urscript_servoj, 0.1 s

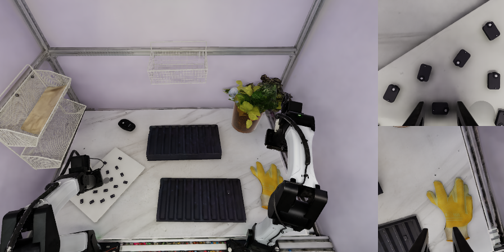R joints -19 92 94 -75 0 -1, 331 -410 213, 28 -9 -96, -30 -95 0, 27. L joints 9 76 34 -24 -5 -11, 275 363 29, 39 15 -91, 36 -93 0, 33. Camera -121 -55 905, 63 -2 -77, -2 -100 0
servoj([-0.3320, 1.6118, 1.6436, -1.3007, -0.0061, -0.0172]) # right
rq_move(180) # right
servoj([0.1578, 1.3220, 0.5923, -0.4133, -0.0868, -0.2006]) # left
rq_move(164) # left

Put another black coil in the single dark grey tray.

rq_move(182) # right
servoj([0.1578, 1.3232, 0.5923, -0.4133, -0.0868, -0.2006]) # left
rq_move(163) # left
